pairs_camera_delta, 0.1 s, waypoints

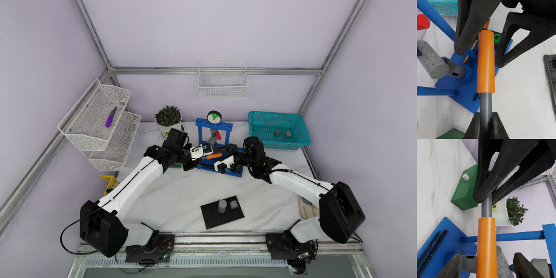R 39 74 780, -86 -8 51, -12 -93 -35, 55. L -36 89 766, 59 17 79, 25 89 -38, 12. Camera 869, 0 -63 -77

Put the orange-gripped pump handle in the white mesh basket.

R: position x=+18 y=-4 z=-21 rotation rx=-0.2 ry=+0.3 rz=+0.2 grip=+1 | L: position x=-1 y=-1 z=-1 rotation rx=+0.1 ry=+0.5 rz=-0.2 grip=-12
